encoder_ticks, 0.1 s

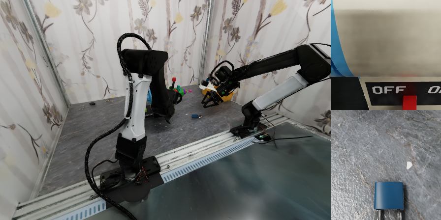R joints 10 55 27 -31 -35 -40, 202 -169 93, 31 64 -70, 88 -48 -4, 53. L joints -51 108 37 34 -45 -28, 338 73 38, 90 -1 -43, -1 -100 -1, 39. Camera -328 326 430, 80 -37 -48, -42 -91 0
2160,2670,2355,1698,1649,1590,53,1470,3279,2468,2434,1535,1726,39

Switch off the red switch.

2160,2670,2355,1698,1649,1590,54,1476,3255,2450,2443,1533,1731,40
